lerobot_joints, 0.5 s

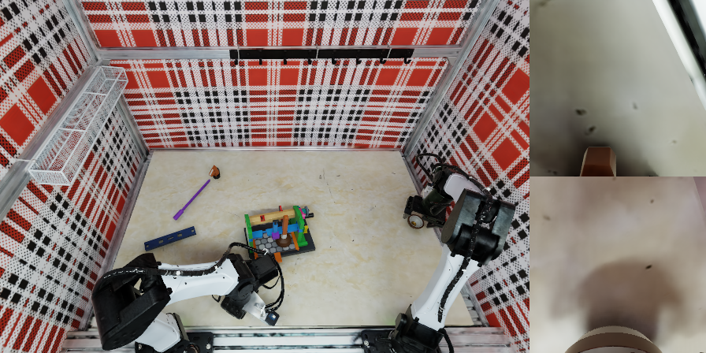R joints -25 123 91 -55 -3 0, 377 -482 29, 6 2 -100, -45 -89 -5, 74. L joints -58 85 39 -46 -1 63, 110 130 14, 1 3 -100, -85 52 1, 33. Camera -121 64 886, 64 -1 -77, -1 -100 0
{"right_j1.pos": -25.4, "right_j2.pos": 123.4, "right_j3.pos": 91.4, "right_j4.pos": -55.5, "right_j5.pos": -3.1, "right_j6.pos": 0.3, "right_grip.pos": 81, "left_j1.pos": -57.8, "left_j2.pos": 84.9, "left_j3.pos": 39.0, "left_j4.pos": -45.8, "left_j5.pos": -0.9, "left_j6.pos": 62.5, "left_grip.pos": 36}

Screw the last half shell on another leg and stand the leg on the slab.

{"right_j1.pos": -25.3, "right_j2.pos": 123.4, "right_j3.pos": 90.9, "right_j4.pos": -55.5, "right_j5.pos": -3.4, "right_j6.pos": -0.4, "right_grip.pos": 81, "left_j1.pos": -57.8, "left_j2.pos": 84.9, "left_j3.pos": 39.0, "left_j4.pos": -45.0, "left_j5.pos": -0.9, "left_j6.pos": 63.0, "left_grip.pos": 36}
